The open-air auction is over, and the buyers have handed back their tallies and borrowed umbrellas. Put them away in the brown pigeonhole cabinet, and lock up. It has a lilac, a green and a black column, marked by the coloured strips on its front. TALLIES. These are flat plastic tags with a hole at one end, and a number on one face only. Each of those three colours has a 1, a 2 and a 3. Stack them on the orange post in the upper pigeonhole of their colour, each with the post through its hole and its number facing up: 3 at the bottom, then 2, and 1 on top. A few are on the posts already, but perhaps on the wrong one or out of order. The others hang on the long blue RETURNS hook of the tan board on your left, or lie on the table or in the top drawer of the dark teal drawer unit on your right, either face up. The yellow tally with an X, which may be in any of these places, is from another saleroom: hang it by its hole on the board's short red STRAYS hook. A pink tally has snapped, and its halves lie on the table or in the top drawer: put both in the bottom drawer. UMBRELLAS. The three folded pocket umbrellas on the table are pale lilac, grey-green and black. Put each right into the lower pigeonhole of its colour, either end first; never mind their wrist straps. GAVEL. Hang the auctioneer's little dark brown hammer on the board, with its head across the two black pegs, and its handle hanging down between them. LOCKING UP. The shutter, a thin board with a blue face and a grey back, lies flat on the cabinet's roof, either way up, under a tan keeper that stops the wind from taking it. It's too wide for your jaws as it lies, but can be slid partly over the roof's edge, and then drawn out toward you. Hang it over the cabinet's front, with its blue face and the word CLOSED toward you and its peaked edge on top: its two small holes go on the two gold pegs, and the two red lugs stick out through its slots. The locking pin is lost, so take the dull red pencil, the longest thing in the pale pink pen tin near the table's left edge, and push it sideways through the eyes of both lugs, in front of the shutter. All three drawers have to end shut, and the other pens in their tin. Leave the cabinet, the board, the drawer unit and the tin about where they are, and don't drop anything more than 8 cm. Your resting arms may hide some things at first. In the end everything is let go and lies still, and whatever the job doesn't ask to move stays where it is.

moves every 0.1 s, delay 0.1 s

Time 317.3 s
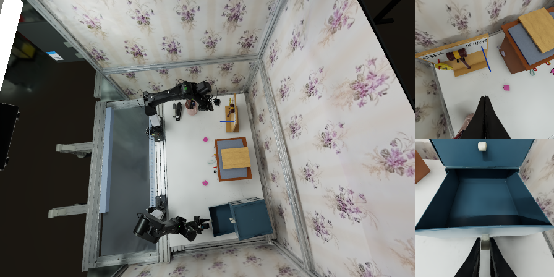C573 R502807192585552511514498401013 L508747370558580481470499405000

R497504508502497502500
R497504507502497502500
R498504507502497501500
R498503506502498501500
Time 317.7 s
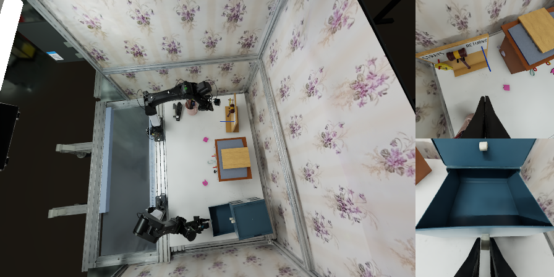C573 R502807192584552512515498401013 L508747370558580481470499405000

R498503505
R498503504
R498503504
R499503503
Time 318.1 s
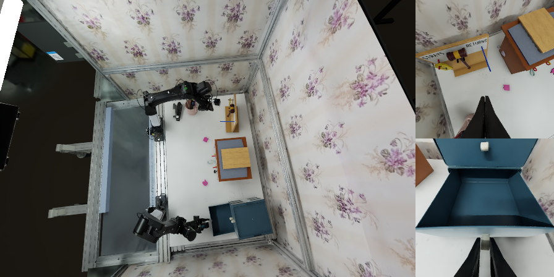C573 R501807193584552513516498401013 L508747370558580481470499405000

R499503503
R499503502
R499503502501500502514
R499503501501500502508
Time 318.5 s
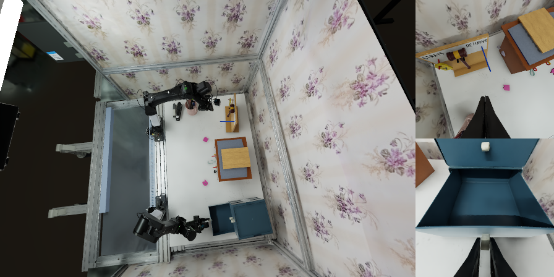C573 R501807195584553516518500402018 L508747370558580481470499405000

R500501496
R504496487497505498500
R506493485496506497500
R507493485496506496500
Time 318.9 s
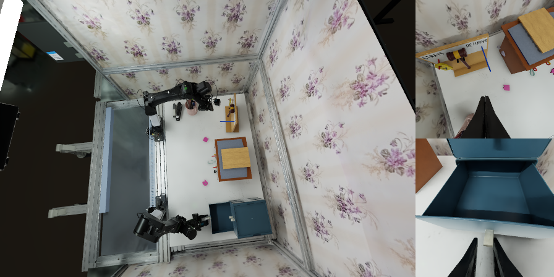C573 R499809198581555520522504402022 L508747370558580481470499405000

R507493487496505496500
R507493488496505496514
R506493489497504497514
R505494492498503497509
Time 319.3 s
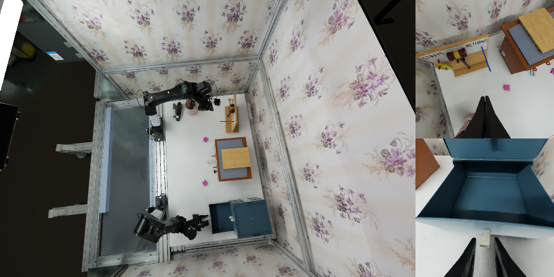C573 R500809196582555517520502402031 L508747370558580481470499405000

R504495495
R503495498
R502497499
R489492506501504501500
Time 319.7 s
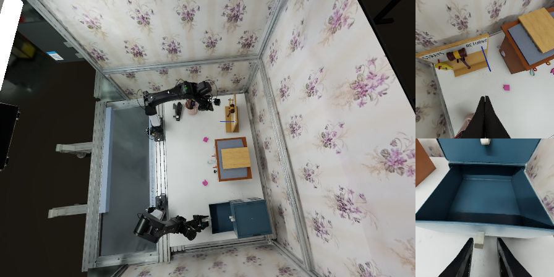C573 R501808194583553515517500402035 L508747370558580481470499405000

R477486512502507503500
R477488512502506504500
R476498523504510509505
R475512531507515515505
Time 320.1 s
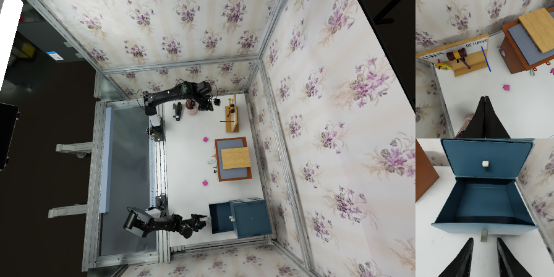C573 R498800196586549509512498401036 L508747370558580481470499405000

R475517529507514515500
R474515523506520515500
R473516520505525517500
R476514517503521514500
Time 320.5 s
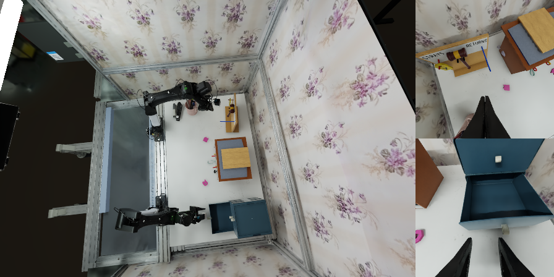C573 R493800209583556505504504400040 L508747370558580481470499405000

R479509513503524514506
R483505511502528513506
R487501513502522510500
R487502514501524510500
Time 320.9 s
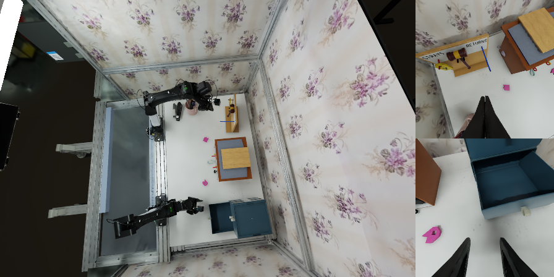C573 R489800223575566497488509401045 L508747370558580481470499405000

R485504513501527512500
R487502513500521510500
R490499514500523509507
R489500514499525510507
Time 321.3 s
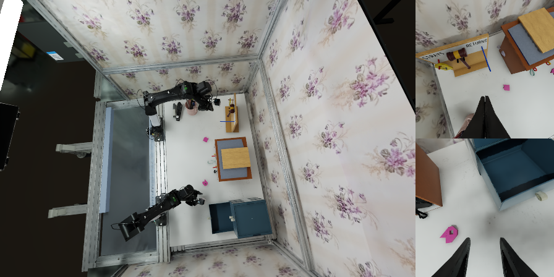C573 R487800231568573488472511405047 L508747370558580481470499405000

R490501513498519509500
R491499516498520509500
R491499515498522510500
R493500512497518509500
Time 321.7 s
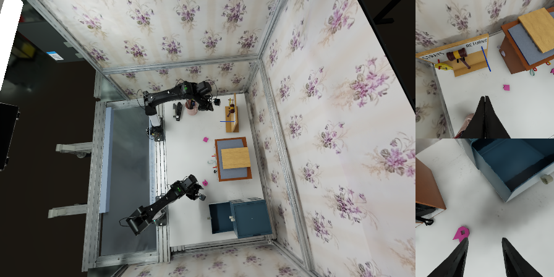C573 R488800241557579478451511413052 L508747370558580481470499405000

R493499516497518510507
R492499514496519511507
R492499513495516511500
R490500513496514511500
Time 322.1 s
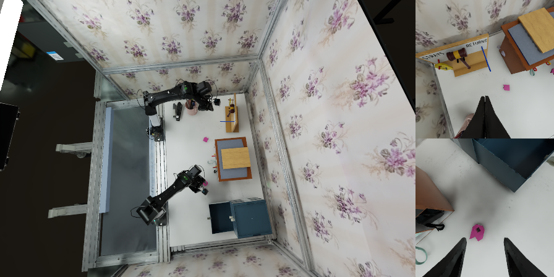C573 R492799253549583473437513423058 L508747370558580481470499405000

R487501507495513512500
R489502508495513513500
R488502506495510512500
R485507497494507510500
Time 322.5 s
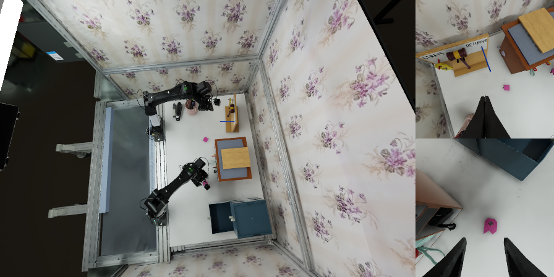C573 R494798259540586470428510432058 L508747370558580481470499405000

R484510491493504509500
R485512489493502508500
R488512490493501507500
R490512490494500506500
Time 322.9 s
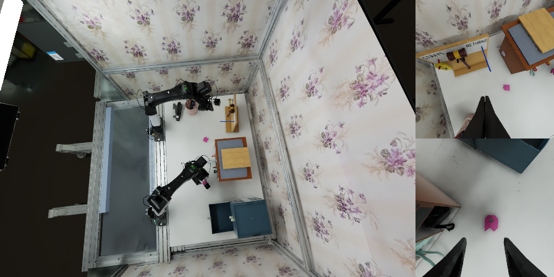C573 R493800260537588469425508435058 L508747370558580481470499405000

R491512491494500506500
R491513491494500506500
R490512490494500506500
R490509490494500505500
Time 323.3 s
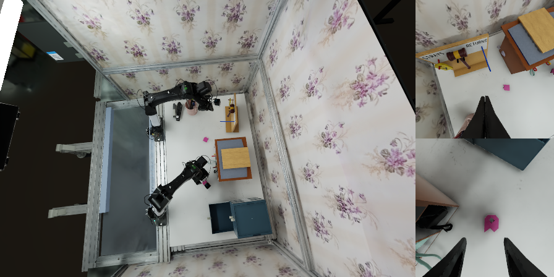C573 R493803260536588468424507435058 L508747370558580481470499405000

R490506490494499505500
R489506489494499505500
R489506489493499505500
R489506489493499505500
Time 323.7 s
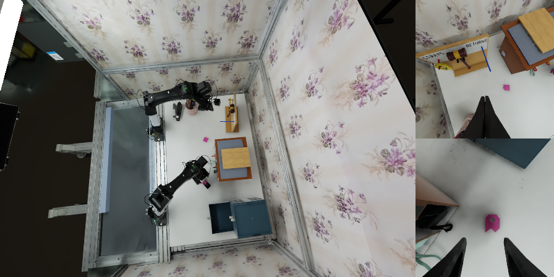C573 R493803260536588469424508435058 L508747370558580481470499405000

R490504490494499505500
R492503490495500504500
R494501493496500503500
R497501496497500502500
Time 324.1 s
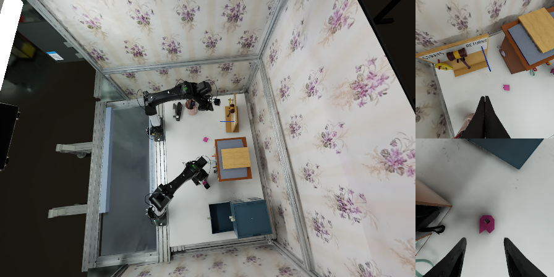C573 R491804258532588465424502435058 L508747370558580481470499405000

R499500498
hold
R502498501
R502497502
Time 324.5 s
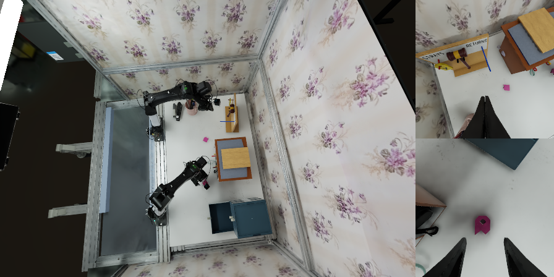C573 R490805257530588463424499435058 L508747370558580481470499405000

R502497502
R503498502
R503498502
R503498502
R502498502
R502498501
hold
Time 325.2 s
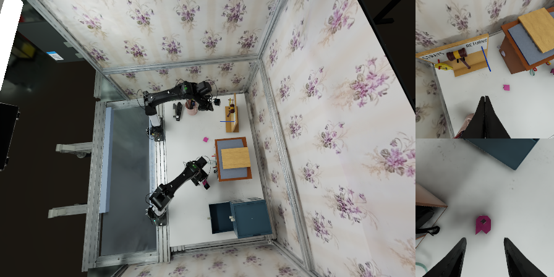C573 R491805257531588464424500435058 L508747370558580481470499405000

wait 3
R504508498500501499500
R506514496500503498500
R508519496499504498500
R507521494499504498500
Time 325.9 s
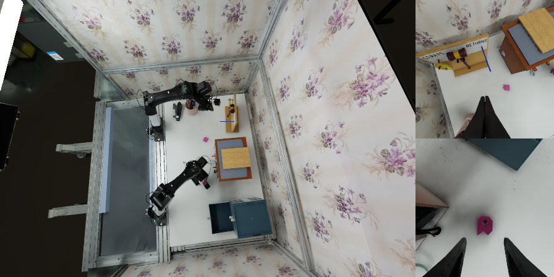C573 R492806257532587463423501436058 L508747370558580481470499405000

R505517494499504499500
R504514495500503499500
R503513495
R502514495
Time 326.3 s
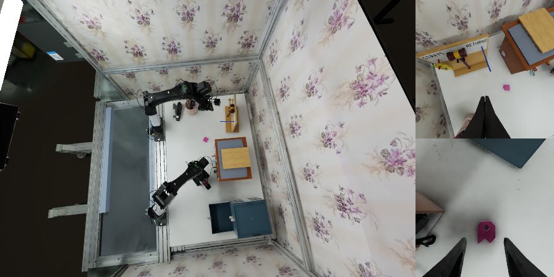C573 R494810257532587461422501437058 L508747370558580481470499405000

R501515495
R500516494
R500514495
R500511495
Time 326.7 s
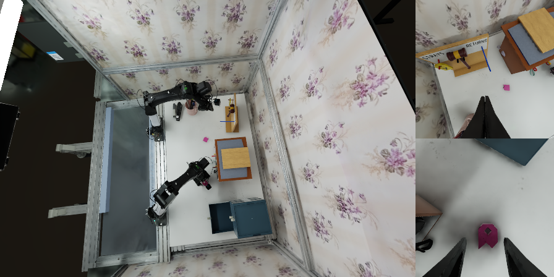C573 R494812256532587461422501438058 L508747370558580481470499405000

R500508496
R499507496
R498507495
R498507495
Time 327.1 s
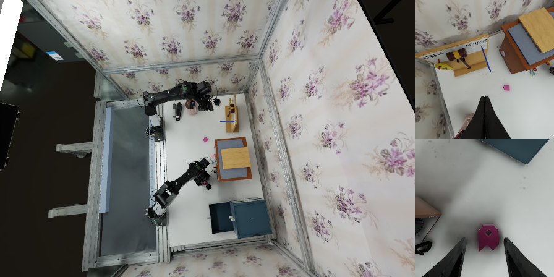C573 R495813256532587462421502438058 L508747370558580481470499405000

R498506496
R500503498
hold
hold
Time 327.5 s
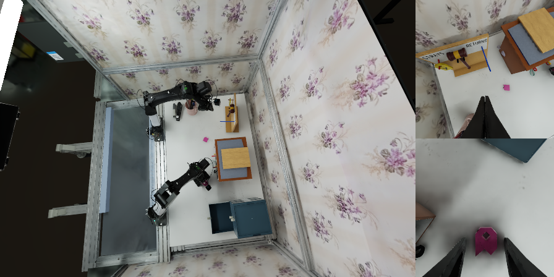C573 R494815255531587461421501439058 L508747370558580481470499405000

hold
R499500500500500500464
R499500500500500500464
R499500500500500500480
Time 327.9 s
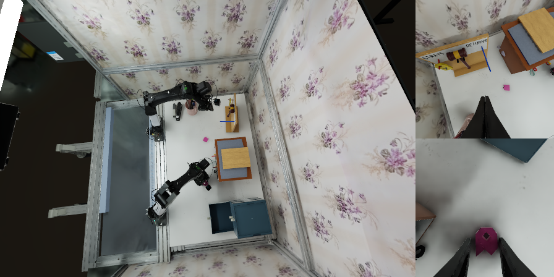C573 R494815255531587461421501439033 L508747370558580481470499405000

R499500500500500500490
R499500500500500500490
R499500500500500500490
R502481494
R504463488
R509456477
R515453471
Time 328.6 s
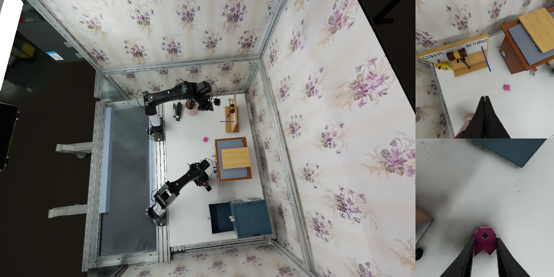C573 R495812252530586460421499439033 L508747370558580481470499405000

R518458468
R517465466
R516468465500497499490
R515470464500496499490
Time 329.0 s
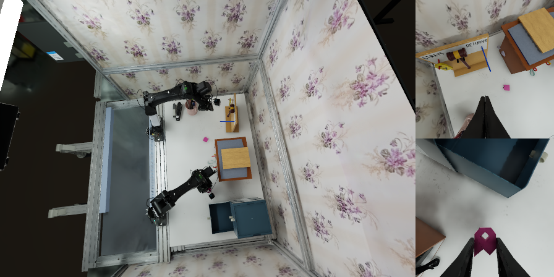C573 R501801240530587460419501442033 L508747370558580481470499405000

R515471464500496499490
R517473464500496499490
R518474465500496499490
R519476466501495498490
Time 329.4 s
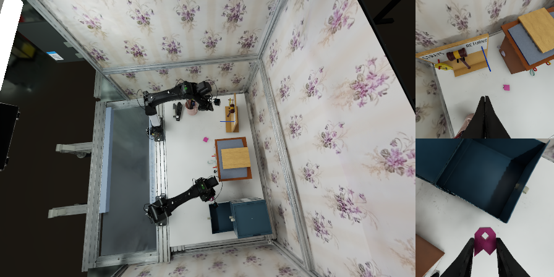C573 R505796226528587459418499442033 L508747370558580481470499405000

R521476467501495497490
R523475468502495496490
R525477469503495496490
R527477469504495496490
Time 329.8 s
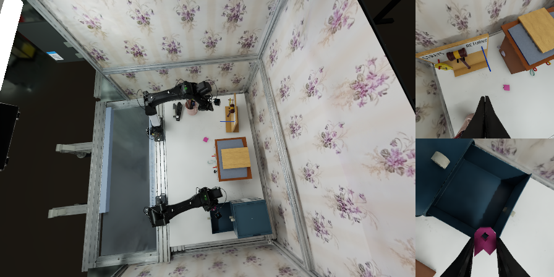C573 R508793214526586456418495442033 L508747370558580481470499405000

R529476470504495494490
R530478470504495494490
R530481469503494494490
R531483469503494494490
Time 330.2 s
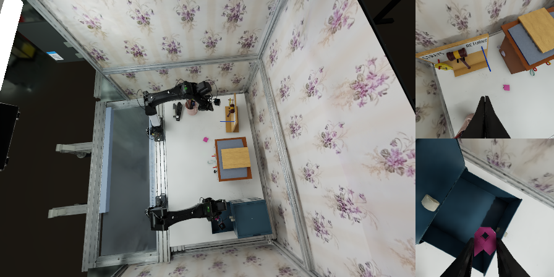C573 R514790199525587457418496443033 L508747370558580481470499405000

R530495474503494495490
R529507479503495495490
R524521492503495496490
R520525500503495495490
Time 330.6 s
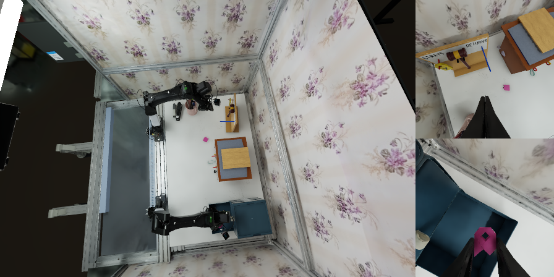C573 R519792188526587457419496442033 L508747370558580481470499405000

R515520505503496495490
R514519506503496495490
R515514506503497493490
R514515506503497494490
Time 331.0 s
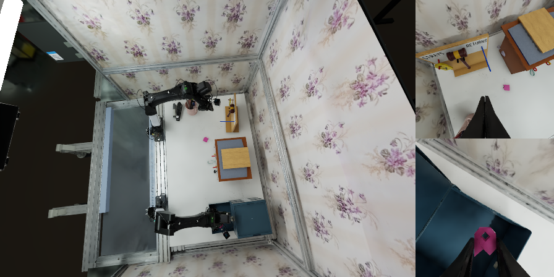C573 R519800188526587458420496440033 L508747370558580481470499405000

R513512506503498494490
R514509506503498495490
R513506505503498495490
R512506505503498495490
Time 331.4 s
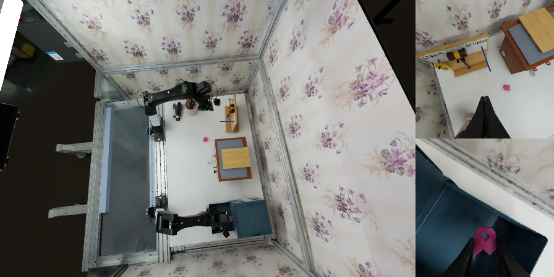C573 R519804188527587458420496440033 L508747370558580481470499405000

R511507505503498495490
R510508506503498496490
R511508506502498496490
R510505506502498496490
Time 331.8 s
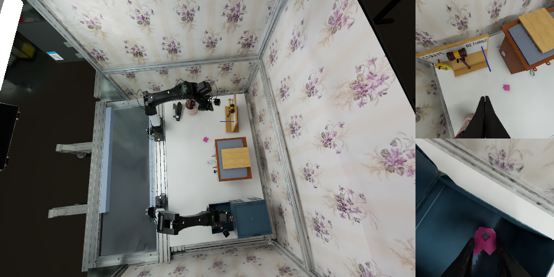C573 R520807188528587458420497440033 L508747370558580481470499405000

R510502505503498496490
R508500504503498496490
R508500505503498497490
R508499506502498497490
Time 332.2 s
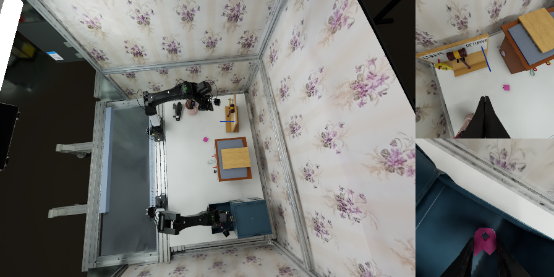C573 R521808188529586458420498440033 L508747370558580481470499405000

R507499506502498497490
R507499504502498497490
R506499503
R503499502
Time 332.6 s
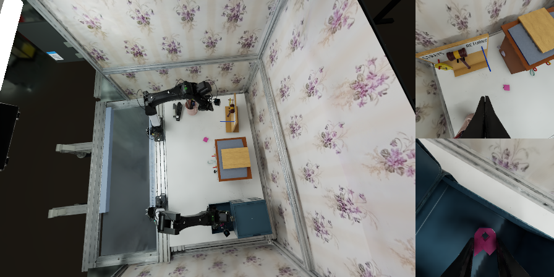C573 R522808189531586460421500439033 L508747370558580481470499405000

hold
hold
hold
hold
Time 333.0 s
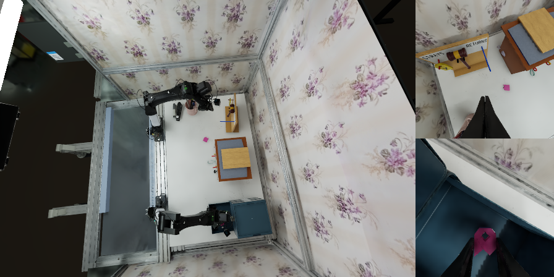C573 R522808190532586461421501439033 L508747370558580481470499405000

R500499500500500500514
R500499499500501500511
R500499499500501500508
hold
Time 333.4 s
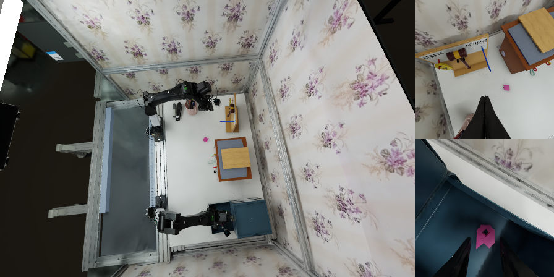C573 R522808190532586461421501439044 L508747370558580481470499405000

hold
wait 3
R499486500
R499473500
R499452500
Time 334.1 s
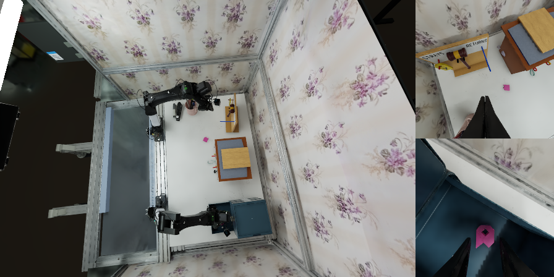C573 R522807190530587461421499439044 L508747370558580481470499405000

R501433499
R495439513500495496500
R487455526500489496500
R483480526500489500500
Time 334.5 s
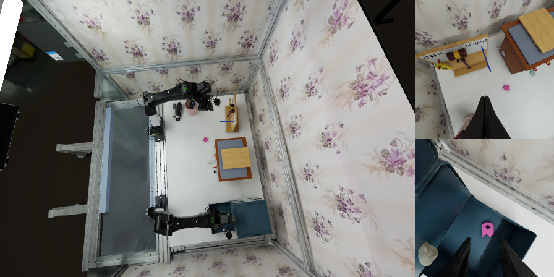C573 R523792191534586461422503438044 L508747370558580481470499405000

R482496533500485501500
R483503535500483500500
R483501537500483497500
R490494542501481493500
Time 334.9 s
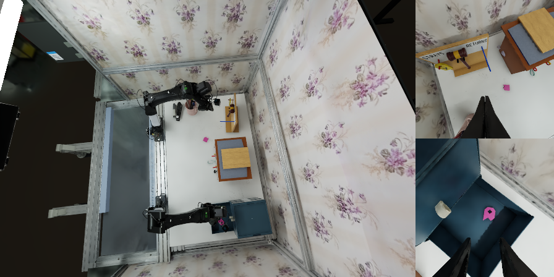C573 R515792202537587467433500426044 L508747370558580481470499405000

R494491542502481491500
R495493540502482491500
R494494541502481492505
R494495543502480492505
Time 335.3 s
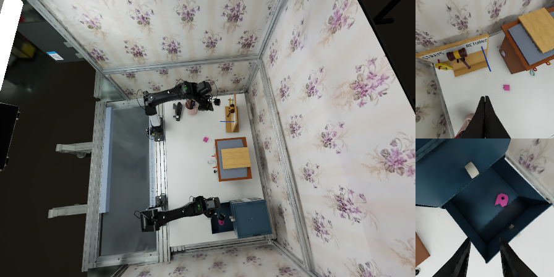C573 R511792215546585475448503415045 L508747370558580481470499405000

R495494541502481492500
R495494543503481491500
R494494544503481491500
R495494542503482492500
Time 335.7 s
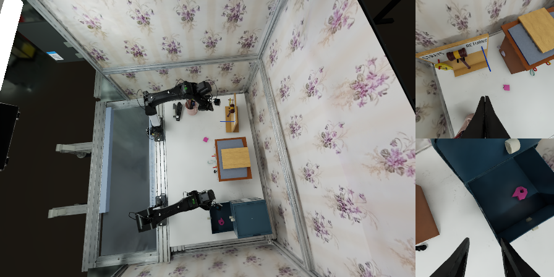C573 R507793227552584485465505406048 L508747370558580481470499405000

R495493543503481492500
R495493545503481491500
R495494542503482492500
R495494544503481492500
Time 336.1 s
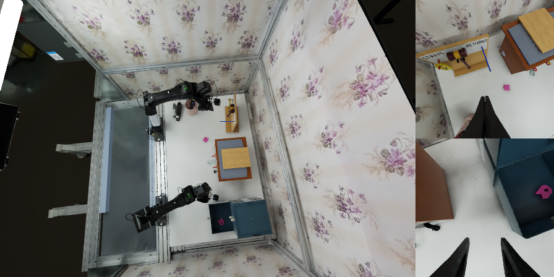C573 R503794238556582495481506402048 L508747370558580481470499405000

R496493545504481491500
R496493543504482492500
R496494545504481492505
R496494547504480492505
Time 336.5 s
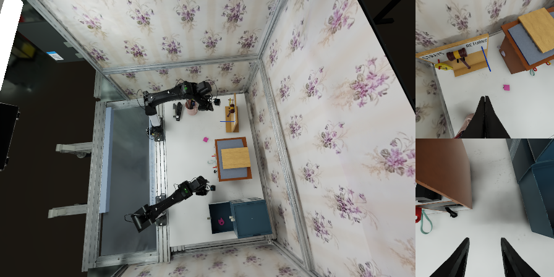C573 R500795251560580506499508400049 L508747370558580481470499405000

R496496544503481493500
R496500546503480493500
R496501547503480494500
R496500544503481494500
